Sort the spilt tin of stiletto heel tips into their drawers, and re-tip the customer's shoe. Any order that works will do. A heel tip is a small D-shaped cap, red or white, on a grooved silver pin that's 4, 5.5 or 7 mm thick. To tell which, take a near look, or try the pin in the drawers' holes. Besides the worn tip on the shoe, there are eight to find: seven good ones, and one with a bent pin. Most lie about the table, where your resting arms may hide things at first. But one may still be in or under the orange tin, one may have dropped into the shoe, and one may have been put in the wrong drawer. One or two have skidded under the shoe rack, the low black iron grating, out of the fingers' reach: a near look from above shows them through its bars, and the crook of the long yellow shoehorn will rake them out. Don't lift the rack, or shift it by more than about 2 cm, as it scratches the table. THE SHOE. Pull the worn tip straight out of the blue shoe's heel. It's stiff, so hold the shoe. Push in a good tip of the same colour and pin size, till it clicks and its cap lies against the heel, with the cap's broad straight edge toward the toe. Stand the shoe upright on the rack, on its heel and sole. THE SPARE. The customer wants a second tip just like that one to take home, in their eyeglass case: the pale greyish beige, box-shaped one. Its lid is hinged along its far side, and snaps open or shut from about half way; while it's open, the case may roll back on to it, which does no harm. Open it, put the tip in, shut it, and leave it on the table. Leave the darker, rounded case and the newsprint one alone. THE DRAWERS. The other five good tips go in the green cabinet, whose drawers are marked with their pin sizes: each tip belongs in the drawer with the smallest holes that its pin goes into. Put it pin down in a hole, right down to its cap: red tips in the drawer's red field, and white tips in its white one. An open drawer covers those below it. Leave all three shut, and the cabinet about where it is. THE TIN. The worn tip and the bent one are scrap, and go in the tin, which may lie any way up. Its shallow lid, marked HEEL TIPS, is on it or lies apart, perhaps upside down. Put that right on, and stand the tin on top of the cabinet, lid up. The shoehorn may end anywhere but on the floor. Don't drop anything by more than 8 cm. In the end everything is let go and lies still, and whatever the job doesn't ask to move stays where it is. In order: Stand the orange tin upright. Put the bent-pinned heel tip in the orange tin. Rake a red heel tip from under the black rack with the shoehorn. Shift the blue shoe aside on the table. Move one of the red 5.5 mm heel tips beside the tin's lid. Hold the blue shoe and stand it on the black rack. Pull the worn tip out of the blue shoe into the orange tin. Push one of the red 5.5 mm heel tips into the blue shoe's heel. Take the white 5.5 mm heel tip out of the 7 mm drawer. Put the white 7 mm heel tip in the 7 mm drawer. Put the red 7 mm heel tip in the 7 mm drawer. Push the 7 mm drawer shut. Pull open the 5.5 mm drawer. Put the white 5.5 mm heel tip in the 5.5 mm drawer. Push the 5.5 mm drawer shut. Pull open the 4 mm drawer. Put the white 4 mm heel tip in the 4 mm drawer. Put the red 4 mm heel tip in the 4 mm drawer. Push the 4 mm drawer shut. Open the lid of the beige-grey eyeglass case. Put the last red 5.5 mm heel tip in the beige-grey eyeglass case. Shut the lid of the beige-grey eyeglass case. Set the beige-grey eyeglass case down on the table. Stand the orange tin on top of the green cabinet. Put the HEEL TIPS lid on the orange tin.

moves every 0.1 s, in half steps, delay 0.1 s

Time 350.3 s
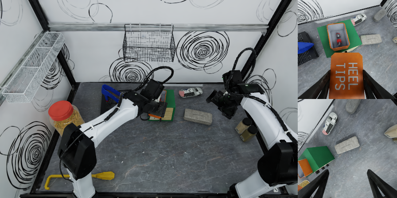C549 R579663378496591541575530441088 L507665381530580552592489463068

L499496587511474491500
L503488553510488493500
L504472537512492493500
L502462528512494493500
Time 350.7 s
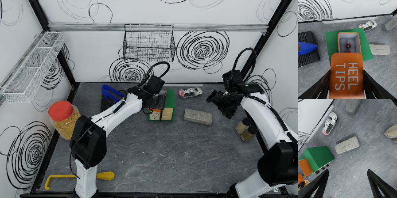C549 R579663378496591541575530441088 L507669391525580555596488475068

L501464525512494493500
L501464525512494495500
L499466525512496495500
L500470523512496495500
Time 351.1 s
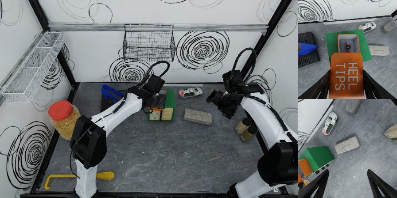C549 R579663378496591541575530441088 L507668392525578557596487475068

L498482514507496498500
L498490506
L499494502
hold
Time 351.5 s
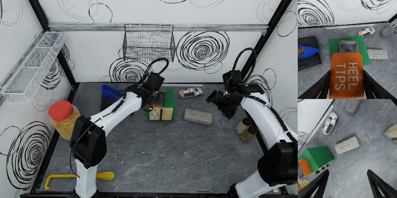C549 R579663378496591541575530441088 L507664395525575561596487477068

L501504498
L501504498
hold
hold
L501502498
L501504498
L501502498
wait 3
L504504509
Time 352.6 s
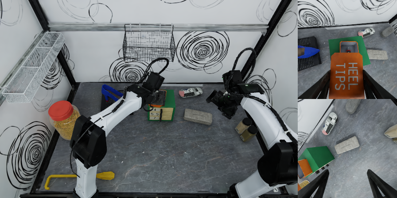C549 R579663378496591541575530441088 L507665395525576560596487477068

L508508523498498501500
L513508533
L513508535498496501500
L506506529
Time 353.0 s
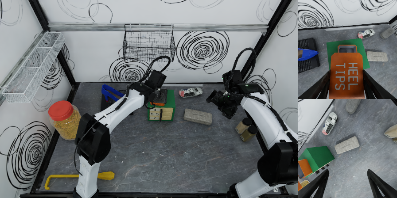C549 R579663378496591541575530441088 L510665399525576560596487477068

L505502526499494502500
L502502521
L501502519
L498504514
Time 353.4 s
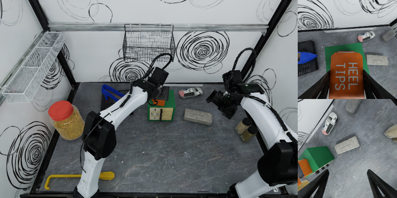C549 R579663378496591541575530441088 L512665403524576561597487479068

L499502512500498500500
L496502507
L494502505
L496504505
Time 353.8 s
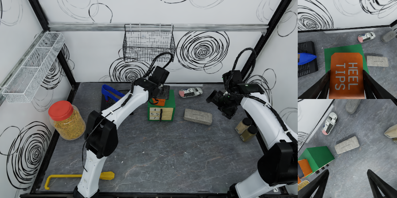C549 R579663378496591541575530441088 L512665404523576561597487479068

L498506508502498499500
L498510508
L498514508
L495524503
L494530498498500501500
L494524498
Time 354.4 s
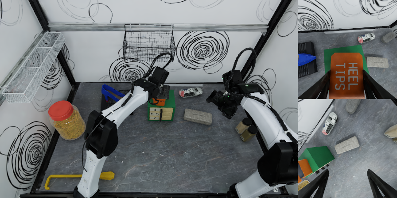C549 R579663378496591541575530441088 L512667405524575561597487479068

L496508501
L498506501
L498506501
L498506499
L498506499
L498506499
hold
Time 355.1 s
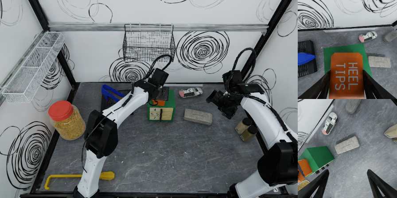C549 R579663378496591541575530441088 L512669405523576561597487480068

L500496500
L500494500
L501496498
L501494498
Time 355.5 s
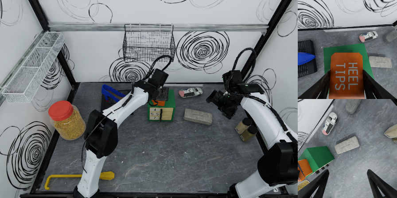C549 R579663378496591541575530441088 L511669405523576561597487480068

L501494498
L501494498
L502496499
L505496497
L507496498
L506496500
L508496500
L508496502
L510496503
L509496505
L511496505
L511498505
L511502505
L509506505
L511508505
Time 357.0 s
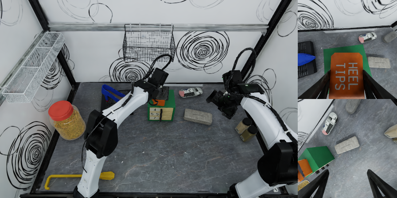C549 R579663378496591541575530441088 L512668406524575562597486480068

L511510505
L511516505
L511520505
L510522503
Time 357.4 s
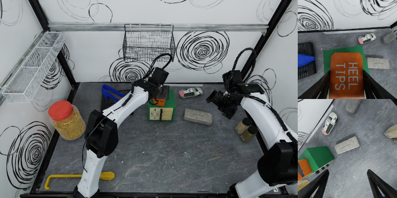C549 R579663378496591541575530441088 L512667406524574562597486480068

L510524501
L508524500
L508524500
L508524500
L508524500
L508524500
L508524500
L508524500
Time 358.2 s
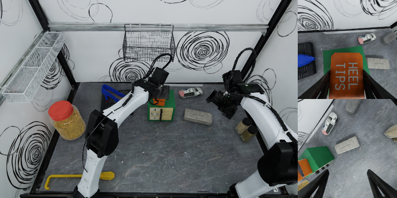C549 R579663378496591541575530441088 L512667407524574562597486480068

L506524500
L505524497
L504522495495500503500
L502522494495500503500
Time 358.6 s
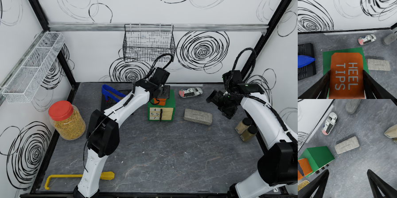C549 R579663378496591541575530441088 L513667407523574564597487480068

L500522494493502502500
L500522494493502502500
L500522494493502502500
L500522494493502502500
L500520494493502502500
L500520494493502502500
L500520494493502502500
L500520494493502502500
L500520492493502502500
L500518492493502502500
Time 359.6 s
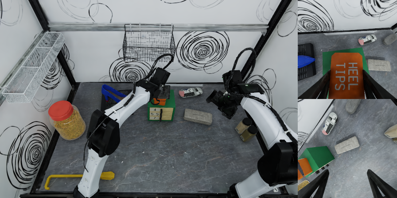C549 R579663378496591541575530441088 L513668408523574564597487481068

L500518492493502502500
L500518492493502502500
L498518491493502502500
L498518491493502502500
L496514491493502504500
L493508488491502504500
L494500492493502504500
L495492494493502502500
L494488492496502501500
L492486491
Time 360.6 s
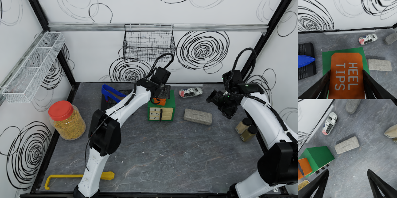C549 R579663378496591541575530441088 L513668408522575563597488481068

L491486487
L488488484
L488488484
L488488484
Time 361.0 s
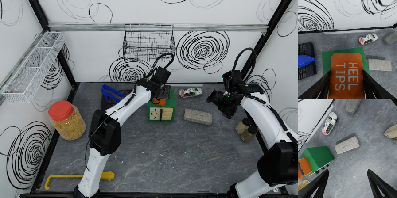C549 R579663378496591541575530441088 L513668408522575563597488481068

L489492486498502499500
L491496489499502498500
L489504486
L489512486496502501500
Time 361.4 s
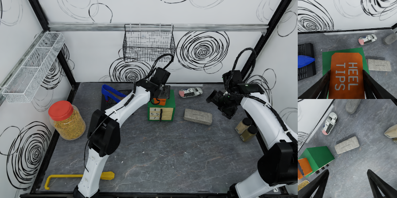C549 R579663378496591541575530441088 L513668408523574564597487481068

L489512486493502502500
L489512486493502504500
L489512486493502504500
L489512486493502504500
L489512486493502504500
L489512486493502504500
L489512486493502504500
L489512486493502504500
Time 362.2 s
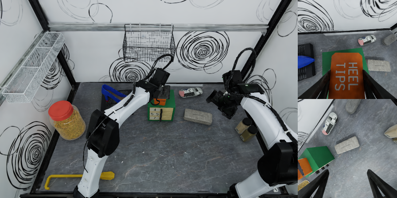C549 R579663378496591541575530441088 L513668408523573565597486480068

L489510486493500504500
L491508489493500504500
L492502493
L498488501
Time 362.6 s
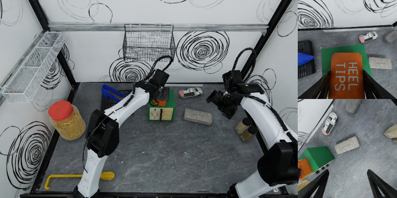C549 R579663378496591541575530441088 L513670406523576561597486480068

L497488503
L497488503
L499488504
L500488506
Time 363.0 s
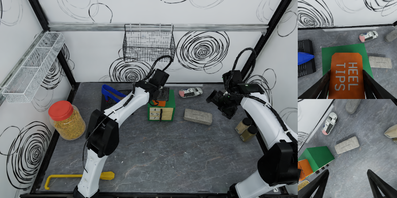C549 R579663378496591541575530441088 L512670405523577560597486481068

L502490507
L502492507
L504492507507500498500
L502492507507500498500
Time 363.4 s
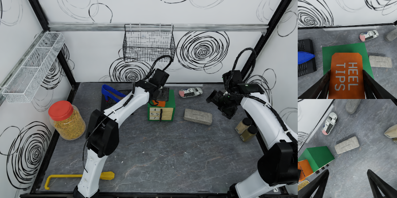C549 R579663378496591541575530441088 L512670405522577559597487481068

L505494506504500499500
L505496504
L505496504
L508498502502500501500
L510498503
L510498501
L512500501
L513500500500500500500
L515500500
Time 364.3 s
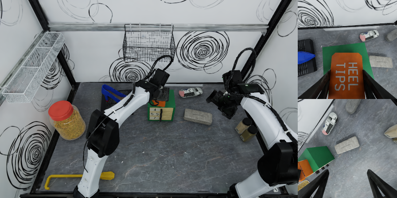C549 R579663378496591541575530441088 L512670405521577560597488481068

L515502500
L513502500500500500500
L512504501501500502500
L512504501
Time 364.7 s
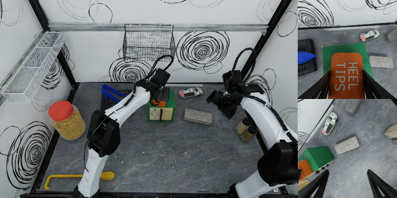C549 R579663378496591541575530441088 L512670405520578559598489481068

L512506501501500504500
L512506501
L512508501501502504500
L508508500503502505500
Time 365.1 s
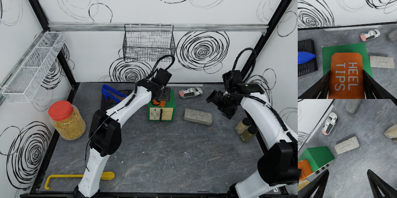C549 R579663378496591541575530441088 L513671405519579559598491481068

L507500506505500506500
L507500506505500506500
L507500506505500506500
L507500506
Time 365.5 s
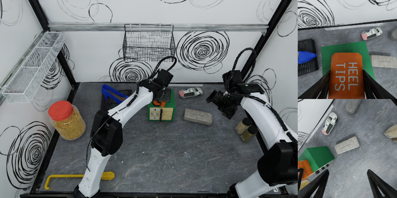C549 R579663378496591541575530441088 L513671405516579559598494481068

L508500507503500503500
L508500507503500503500
L508500507503500505500
L510500507
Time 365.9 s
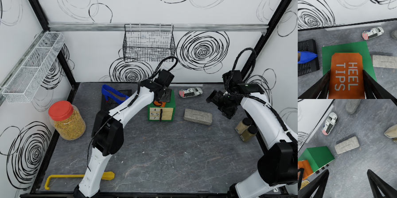C549 R579663378496591541575530441088 L513672405514579559598497481068

L513500506506502502500
L511500505
L511500505
L511500505
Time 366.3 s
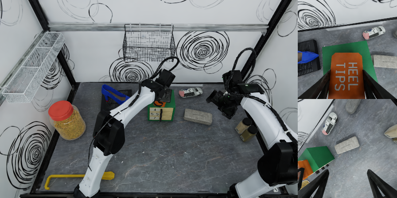C549 R579663378496591541575530441088 L513672405512579560598499481068

L511500505
L511500505
L508500502
L506498502
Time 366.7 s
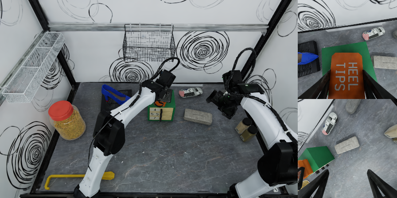C549 R579663378496591541575530441088 L514672406513578561598499481068

L504498499
L502498499
hold
hold
L502498499498500499525
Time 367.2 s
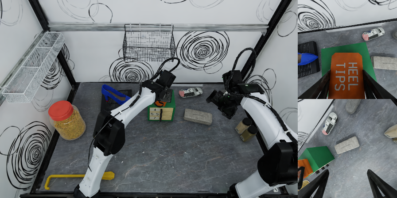C549 R579663378496591541575530441088 L514672406513578562598499481068

L502498499498500499525
L500498500500500500515
L499494504
L498492506
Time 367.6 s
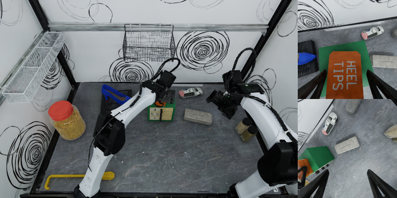C549 R579663378496591541575530441088 L515673405514579560598498479091

L498492506
L491478487499496502500
L482462468496496505500
L480442455496496505500
L478420448
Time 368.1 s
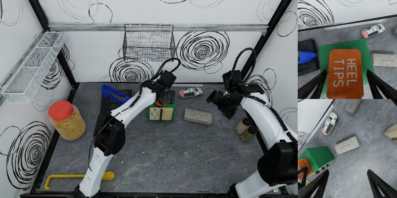C549 R579663378496591541575530441088 L514673403512581558598500479091

L477392450
L476372453507496496500
L483370466513496491500
L488384471515496492500
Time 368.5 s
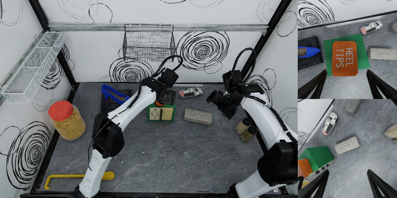C549 R579663378496591541575530441088 L514664396512582556598501478091

L488422478510496495500
L487446486507496496500
L484460491505494497500
L483462493506494495500
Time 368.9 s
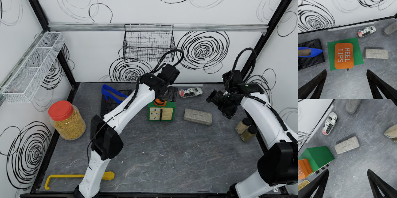C549 R579663378496591541575530441088 L514657394514580558597500477091

L487460496507494496500
L487460496507494496500
L488464497507496496500
L492468498507498496500
